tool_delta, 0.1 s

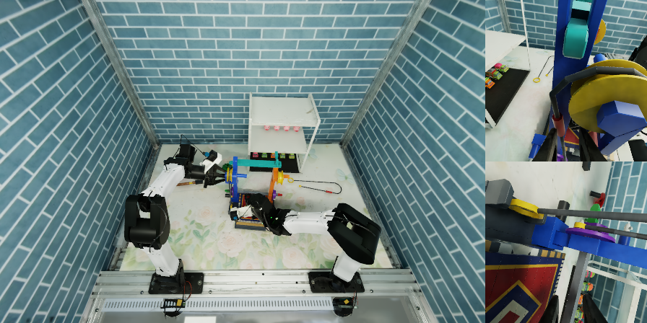R 27 800 440, -40 51 76, -24 -86 45, 25. L -61 670 468, 97 25 3, 7 -14 -99, 23. Camera 892, 0 78 63, 100 0 0

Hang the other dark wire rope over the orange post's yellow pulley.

R500500500500500500500 L497500490500501499501
